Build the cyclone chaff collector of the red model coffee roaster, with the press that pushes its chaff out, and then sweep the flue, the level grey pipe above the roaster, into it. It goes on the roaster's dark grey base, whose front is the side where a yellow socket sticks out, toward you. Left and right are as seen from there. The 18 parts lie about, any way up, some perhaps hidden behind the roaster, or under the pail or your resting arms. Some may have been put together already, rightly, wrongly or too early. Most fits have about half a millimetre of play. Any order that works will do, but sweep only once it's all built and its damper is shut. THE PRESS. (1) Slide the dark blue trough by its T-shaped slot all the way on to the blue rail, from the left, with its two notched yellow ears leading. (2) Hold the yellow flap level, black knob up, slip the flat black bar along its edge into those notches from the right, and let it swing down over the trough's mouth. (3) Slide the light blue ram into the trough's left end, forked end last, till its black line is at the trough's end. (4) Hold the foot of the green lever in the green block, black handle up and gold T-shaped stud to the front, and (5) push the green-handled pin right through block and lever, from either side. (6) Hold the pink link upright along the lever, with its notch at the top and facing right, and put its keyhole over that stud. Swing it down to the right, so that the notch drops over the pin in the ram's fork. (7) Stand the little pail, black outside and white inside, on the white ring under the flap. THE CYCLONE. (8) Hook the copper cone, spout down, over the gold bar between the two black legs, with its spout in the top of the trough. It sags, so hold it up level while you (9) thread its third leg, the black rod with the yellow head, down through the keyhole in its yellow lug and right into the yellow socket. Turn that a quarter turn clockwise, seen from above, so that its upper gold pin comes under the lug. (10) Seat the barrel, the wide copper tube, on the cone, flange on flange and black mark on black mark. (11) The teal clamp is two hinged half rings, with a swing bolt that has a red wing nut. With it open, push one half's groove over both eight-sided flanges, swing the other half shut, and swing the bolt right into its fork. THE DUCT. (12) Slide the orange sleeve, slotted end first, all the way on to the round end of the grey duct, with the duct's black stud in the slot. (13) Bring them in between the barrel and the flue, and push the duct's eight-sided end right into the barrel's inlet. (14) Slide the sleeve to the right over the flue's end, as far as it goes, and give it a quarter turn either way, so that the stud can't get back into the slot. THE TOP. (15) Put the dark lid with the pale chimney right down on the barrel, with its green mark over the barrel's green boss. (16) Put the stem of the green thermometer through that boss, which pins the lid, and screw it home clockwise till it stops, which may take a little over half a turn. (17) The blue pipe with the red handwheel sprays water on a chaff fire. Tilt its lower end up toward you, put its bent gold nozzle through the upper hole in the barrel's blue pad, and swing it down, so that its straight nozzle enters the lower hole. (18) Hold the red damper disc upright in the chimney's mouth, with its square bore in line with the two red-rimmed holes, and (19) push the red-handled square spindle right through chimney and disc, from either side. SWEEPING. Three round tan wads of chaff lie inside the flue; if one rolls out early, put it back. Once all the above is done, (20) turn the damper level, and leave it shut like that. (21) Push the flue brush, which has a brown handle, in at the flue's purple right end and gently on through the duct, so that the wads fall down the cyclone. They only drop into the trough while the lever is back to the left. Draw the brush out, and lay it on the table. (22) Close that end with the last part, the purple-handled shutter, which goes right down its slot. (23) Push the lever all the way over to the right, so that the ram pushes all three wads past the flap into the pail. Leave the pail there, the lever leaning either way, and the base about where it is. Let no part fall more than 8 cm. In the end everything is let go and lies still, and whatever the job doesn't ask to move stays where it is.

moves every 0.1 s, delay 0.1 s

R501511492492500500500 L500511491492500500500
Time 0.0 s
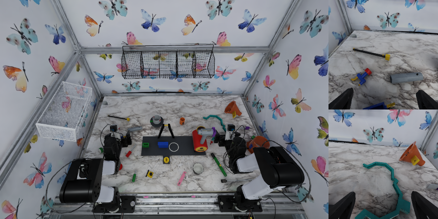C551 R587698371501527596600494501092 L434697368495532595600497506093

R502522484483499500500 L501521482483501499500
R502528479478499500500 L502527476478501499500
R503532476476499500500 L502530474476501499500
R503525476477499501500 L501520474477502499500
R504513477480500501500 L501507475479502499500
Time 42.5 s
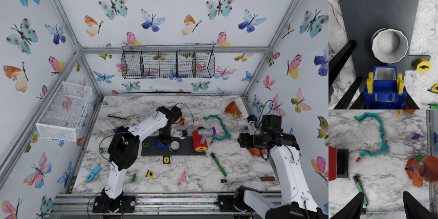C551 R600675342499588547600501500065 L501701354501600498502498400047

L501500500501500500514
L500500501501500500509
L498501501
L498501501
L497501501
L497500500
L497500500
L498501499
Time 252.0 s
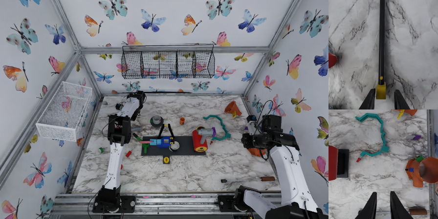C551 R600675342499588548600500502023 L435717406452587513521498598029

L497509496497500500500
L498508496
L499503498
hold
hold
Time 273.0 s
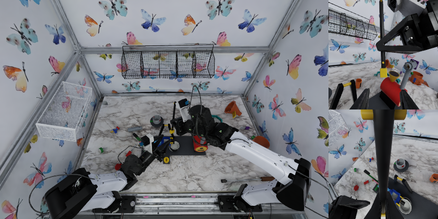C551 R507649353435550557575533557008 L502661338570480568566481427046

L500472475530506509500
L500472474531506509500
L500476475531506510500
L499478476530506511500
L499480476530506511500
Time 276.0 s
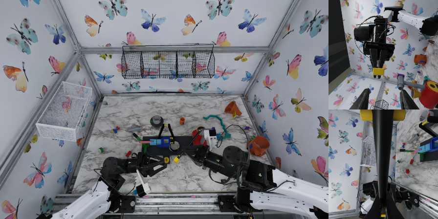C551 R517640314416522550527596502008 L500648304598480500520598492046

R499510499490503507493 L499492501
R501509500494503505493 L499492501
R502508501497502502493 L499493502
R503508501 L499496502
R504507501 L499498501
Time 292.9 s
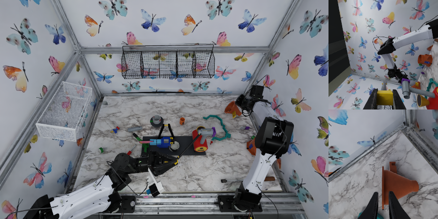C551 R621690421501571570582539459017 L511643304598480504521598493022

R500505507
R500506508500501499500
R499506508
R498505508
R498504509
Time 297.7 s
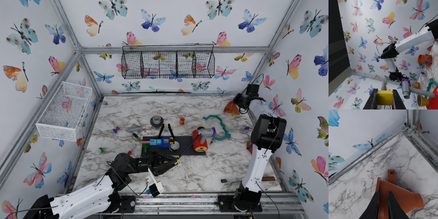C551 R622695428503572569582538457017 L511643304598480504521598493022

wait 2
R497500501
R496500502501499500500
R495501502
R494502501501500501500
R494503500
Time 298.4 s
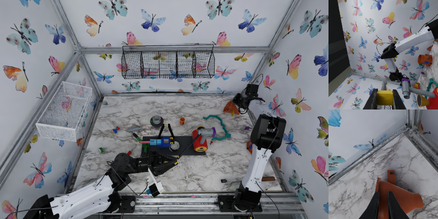C551 R621695429504571570582538458017 L511643304598480504521598493022

R494504499
R495503497
R496503496
R497503495
R497503495497499501500
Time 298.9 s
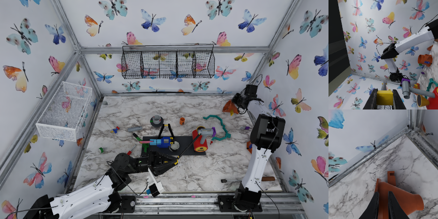C551 R620695430504569572582539458017 L511643304598480504521598493022

R497503495497499501500
R497503495497499501500
R497502495
R497502495
R499499497498500501507
R502495498499500501507
R503494498
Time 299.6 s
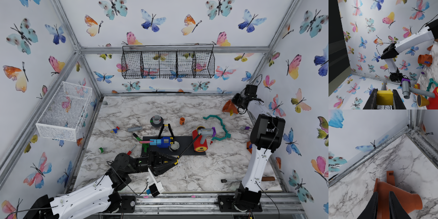C551 R620696430504570572582539458022 L511643304598480504521598493022

R504492499
R506487498
R507483497
R508481498
R508478500502499499500
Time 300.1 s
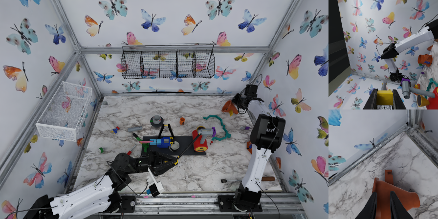C551 R620696429503571570582539457023 L511643304598480504521598493022

R507478502504499499500
R507477504505499499500
R509473508508500498500
R510470511509500497500
R511469512510501497500
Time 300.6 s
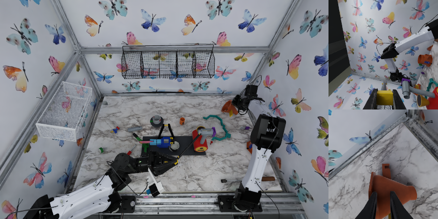C551 R620698426501576565581538455023 L511643304598480504521598493022

R511469512510501497500
R510469512510500497500
R508470512510500497500
R507473510509500498500
R505479506506501498500
R503485503504501499500
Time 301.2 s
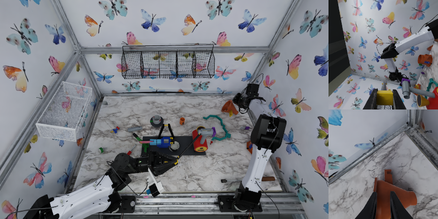C551 R621694429502571570582539458023 L511643304598480504521598493022

R502487501
R501489500
R501491499
R501495499
hold
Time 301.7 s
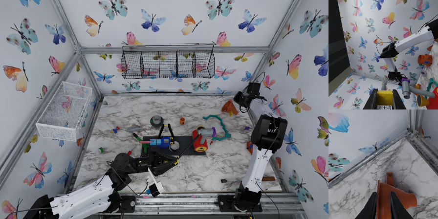C551 R621691430503569572583539459023 L511643304598480504521598493022

R501503499
R501504499
R500504499
R500504499
R500504499
R500504499
R500504499
R500504499
R500504499
R496506500498499500500
R493509500497499500500
R493509500497499500500
R492510501496499500500
R491512502496498501500
R489513503496498501500
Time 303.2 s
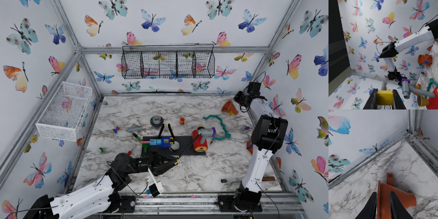C551 R622689430503569572582539459023 L511643304598480504521598493022

R487516503496498501500
R485520503495498501500
R487521502495498501500
R491521502495498501500
R494520501495499501500
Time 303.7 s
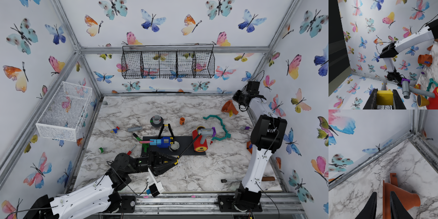C551 R619689430502569573583539460023 L511643304598480504521598493022

R495520501495499501500
R495520501495499501500
R494520501495499501500
R494519500495499501500
R495513499496499500500
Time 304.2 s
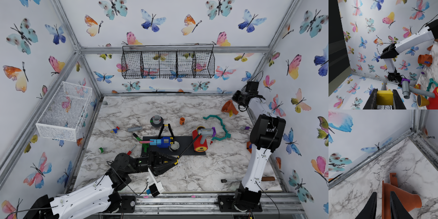C551 R619692431502571571583539459023 L511643304598480504521598493022

R497504499
R500497501
R501495501
R501495501
R501498500
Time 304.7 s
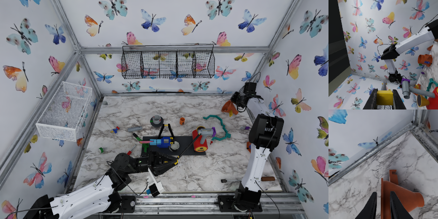C551 R618694431501573569583538459023 L511643304598480504521598493022

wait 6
R499500501502500500500
R498501502
R497503501
R495505500
R494508498
R493507498
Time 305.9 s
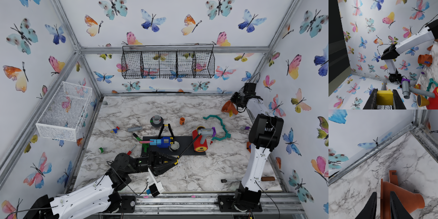C551 R618696431501572569583538459023 L511643304598480504521598493022

R494503498
R496498500
R497495500
R496494500
R496494500
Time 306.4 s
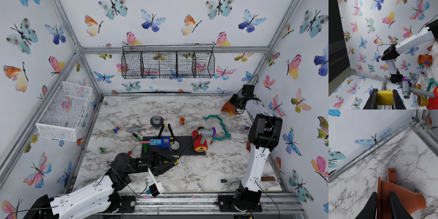C551 R617699430502573569583537459023 L511643304598480504521598493022

R496494500
R496494499
R497493499
R498493500
R499495501
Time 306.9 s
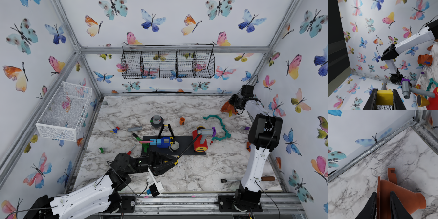C551 R616698430502572569583537459023 L511643304598480504521598493022

R501497500
R501498500
R501498500
R501498500
hold
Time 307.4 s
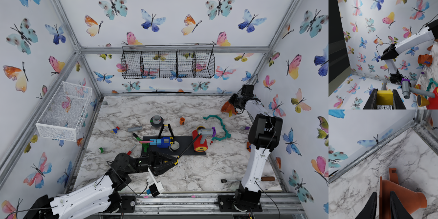C551 R616697430502572570583538459023 L511643304598480504521598493022

hold
hold
R501500500500500500477
R501500500500500500477
R500500500500500500493
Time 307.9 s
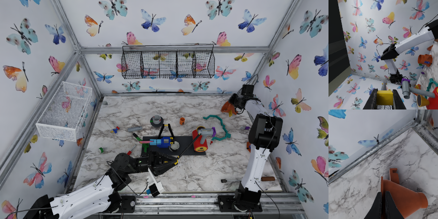C551 R615697430501571570583538460006 L511643304598480504521598493022

hold
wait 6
R500493496497500500497
R499485491494500501497
R502475496498501499497
R506465504503502497497
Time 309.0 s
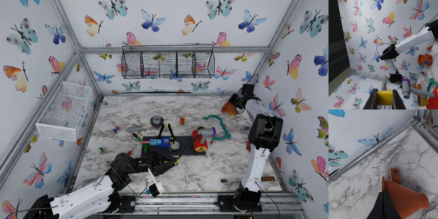C551 R615696429500573568583538459004 L511643304598480504521598493022

R505462494506506496497
R504461480507509496497
R502463467506512496497
R499468465505513497497
R497475467504513498497
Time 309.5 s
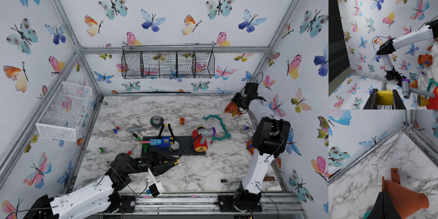C551 R616686420508572569581536453004 L511643304598480504521598493022

R497484466502513499497
R499491474501510499497
R499491473501511499497
R498491469501511499497
R496492461501512499497
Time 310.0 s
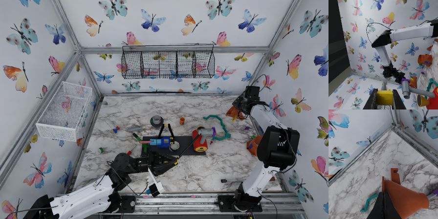C551 R613681404517572567574535443004 L511643304598480504521598493022

R498491470501510499497
R499492471501511499497
R499497468500512499497
R496503458499513499497
R498502466499511499497
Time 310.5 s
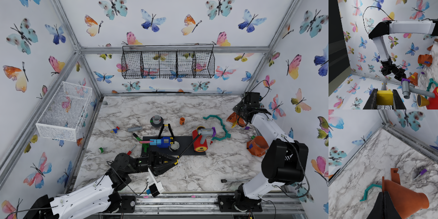C551 R610678389525572565567536435004 L511643304598480504521598493022

R499501466499511498497
R500504465499512498497
R498509457498513498497
R500508465498512498497
R501509466498512498497
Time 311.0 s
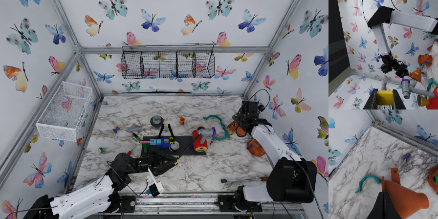C551 R607678376531571563561536429004 L511643304598480504521598493022

R501512465498513498497
R498517457497513498497
R500513465498511498497
R501513465498512498497
R500515464499512499497
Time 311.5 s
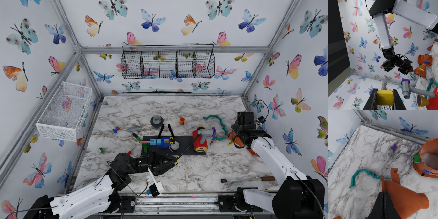C551 R605681362537571559553536423004 L511643304598480504521598493022

R497519460498512499497
R499516468498510499497
R501514473498510498497
R502513476499510498497
R501514476498509498497
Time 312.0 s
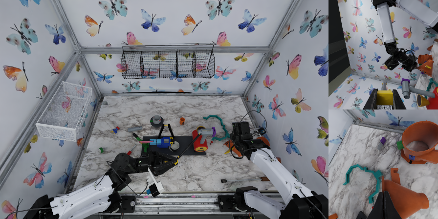C551 R601686351540571557546538420004 L511643304598480504521598493022

R503512478498509498497
R504510482498508497497
R505509484498507497497
R505509485498506497497
R505507487497506496497
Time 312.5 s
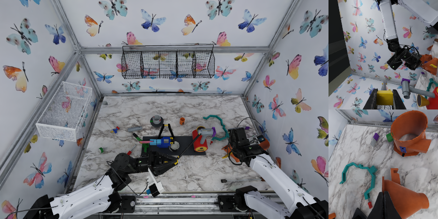C551 R599689345542571556540541418004 L511643304598480504521598493022

R504507488497505497497
R503508488498505497497
R504508488498505497497
R505506490497504496497
R506504493497504496497
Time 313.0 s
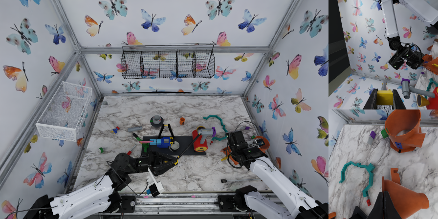C551 R598690342542572556537542417004 L511643304598480504521598493022

R507504495497503495497
R507503496497503495497
R507503496497502495497
R506503496497502495497
R505504496497502495497
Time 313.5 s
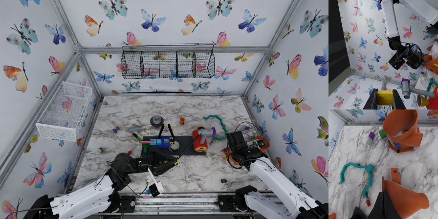C551 R599690341544571555536542417004 L511643304598480504521598493022

R504504497497501496497
R503503498498501498497
R502501499
hold
hold
